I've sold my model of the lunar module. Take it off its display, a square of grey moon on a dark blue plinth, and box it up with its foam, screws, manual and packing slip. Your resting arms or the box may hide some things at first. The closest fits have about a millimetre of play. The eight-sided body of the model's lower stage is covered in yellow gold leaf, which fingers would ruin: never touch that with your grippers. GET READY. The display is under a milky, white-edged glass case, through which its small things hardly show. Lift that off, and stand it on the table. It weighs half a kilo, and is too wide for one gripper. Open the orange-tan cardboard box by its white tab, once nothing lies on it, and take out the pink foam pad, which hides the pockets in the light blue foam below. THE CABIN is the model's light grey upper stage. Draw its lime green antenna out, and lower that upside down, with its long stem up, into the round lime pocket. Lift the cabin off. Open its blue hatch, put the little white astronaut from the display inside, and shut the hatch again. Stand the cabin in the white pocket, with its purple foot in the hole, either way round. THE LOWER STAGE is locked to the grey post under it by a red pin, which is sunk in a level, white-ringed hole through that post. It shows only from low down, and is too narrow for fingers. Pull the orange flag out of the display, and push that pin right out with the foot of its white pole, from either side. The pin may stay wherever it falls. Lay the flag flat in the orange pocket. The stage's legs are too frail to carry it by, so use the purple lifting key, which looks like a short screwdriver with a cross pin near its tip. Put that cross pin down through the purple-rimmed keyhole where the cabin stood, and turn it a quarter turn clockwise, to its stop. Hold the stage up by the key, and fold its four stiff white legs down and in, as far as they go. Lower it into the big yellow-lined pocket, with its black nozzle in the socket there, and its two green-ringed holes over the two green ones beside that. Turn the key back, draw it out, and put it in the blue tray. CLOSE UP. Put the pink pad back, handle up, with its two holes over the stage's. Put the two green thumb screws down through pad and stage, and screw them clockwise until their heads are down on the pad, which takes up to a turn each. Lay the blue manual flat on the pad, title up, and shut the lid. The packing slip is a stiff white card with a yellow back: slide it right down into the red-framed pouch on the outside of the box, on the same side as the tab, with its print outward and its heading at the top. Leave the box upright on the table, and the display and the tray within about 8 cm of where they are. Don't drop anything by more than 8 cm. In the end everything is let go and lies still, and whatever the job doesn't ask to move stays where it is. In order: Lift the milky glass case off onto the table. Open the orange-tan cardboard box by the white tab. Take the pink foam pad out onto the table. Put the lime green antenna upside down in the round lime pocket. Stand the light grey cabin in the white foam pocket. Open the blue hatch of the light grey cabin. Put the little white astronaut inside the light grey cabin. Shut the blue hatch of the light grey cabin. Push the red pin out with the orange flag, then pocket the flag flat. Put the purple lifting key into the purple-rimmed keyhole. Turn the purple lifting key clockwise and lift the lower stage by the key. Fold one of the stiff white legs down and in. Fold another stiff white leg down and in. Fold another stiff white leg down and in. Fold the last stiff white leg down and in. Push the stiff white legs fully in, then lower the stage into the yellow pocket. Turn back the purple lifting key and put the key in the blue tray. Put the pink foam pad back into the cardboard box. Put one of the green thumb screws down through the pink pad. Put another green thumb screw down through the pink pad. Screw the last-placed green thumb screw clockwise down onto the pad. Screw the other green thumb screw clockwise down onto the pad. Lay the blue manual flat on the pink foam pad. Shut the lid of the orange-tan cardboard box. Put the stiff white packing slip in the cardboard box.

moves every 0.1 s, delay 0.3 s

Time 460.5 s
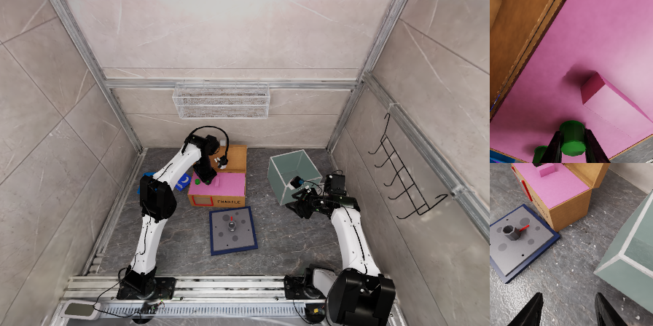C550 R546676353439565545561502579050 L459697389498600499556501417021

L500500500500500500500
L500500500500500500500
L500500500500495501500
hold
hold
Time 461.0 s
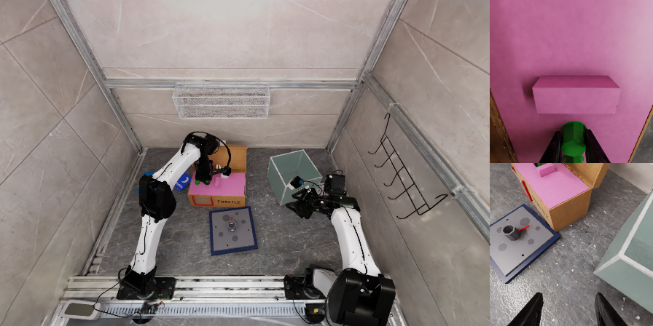C550 R546676353439565545561502579050 L458697389499600500503501400021

L499500500500505501500
L499500500500510501500
L499500500500515501500
L499500500500517501500
L499500500500515501500
L500500500500512501500
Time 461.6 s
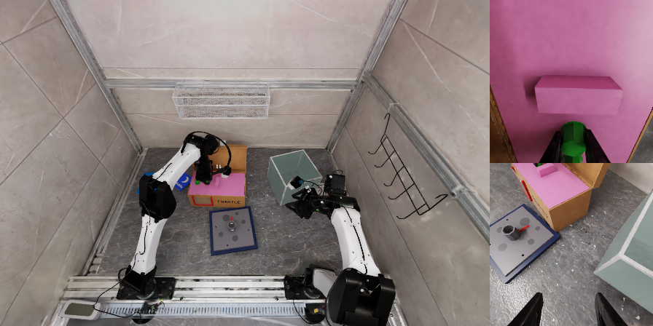C550 R546676353439565545561502579050 L458697389499600501502501400021

L500500500500510501500
L499500500500508501500
L500500500500508501500
L500500500500507501500
L500500500500506501500
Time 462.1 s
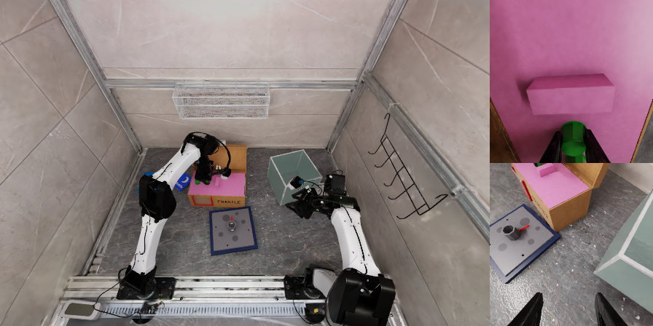C550 R546676353439565545561502579050 L458697389499600501494501400021

L500500500500504501500
hold
hold
hold
hold
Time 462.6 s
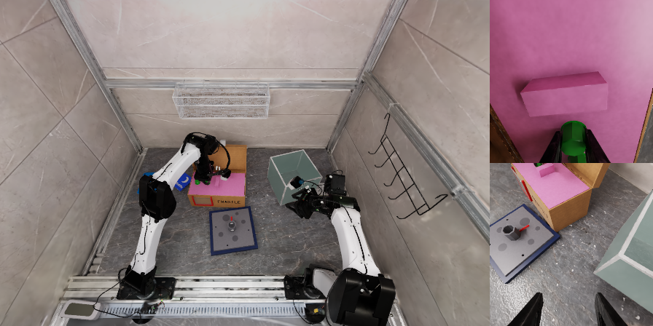C550 R546676353439565545561502579050 L458697388499600501487501401021

L500500500500504500500
L500500500500509500500
L500500500500513500500
L500500500500516500500
L500500500500512500500
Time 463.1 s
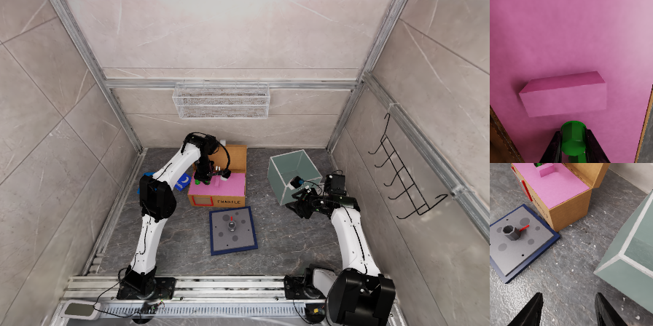C550 R546676353439565545561502579050 L458697388499600501485500401021

L500500500500507500500
L500500500500503500500
hold
hold
hold
